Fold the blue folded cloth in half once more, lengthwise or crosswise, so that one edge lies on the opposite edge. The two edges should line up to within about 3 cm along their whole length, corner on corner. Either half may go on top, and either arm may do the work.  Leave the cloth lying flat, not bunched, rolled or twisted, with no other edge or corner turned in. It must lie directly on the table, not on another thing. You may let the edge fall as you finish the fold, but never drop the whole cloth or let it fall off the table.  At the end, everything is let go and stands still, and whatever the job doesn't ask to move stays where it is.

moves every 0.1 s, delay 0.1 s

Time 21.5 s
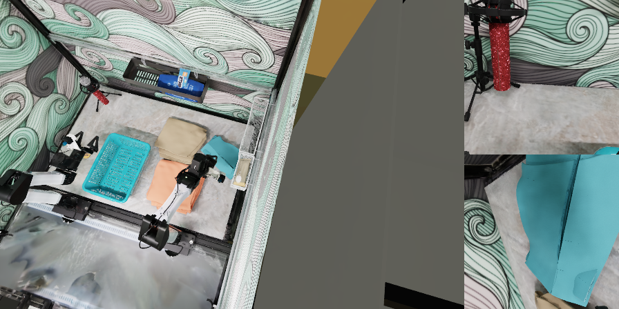C572 R476782331542572555458569442060 L307779368530503595595492470094

done
